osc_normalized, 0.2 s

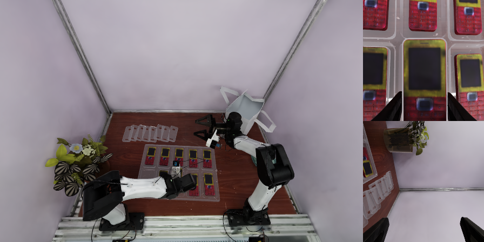R 365 -62 265, 2 100 -1, 2 1 100, 94. L 167 41 53, 49 -13 -86, -9 -99 9, 55. Camera -127 56 903, 65 -5 -76, -4 -100 3

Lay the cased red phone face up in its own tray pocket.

[0.000, 0.000, 0.000, 0.000, 0.000, 0.000, -0.99, -0.002, 0.000, -0.039, 0.037, 0.006, 0.000, 0.67]
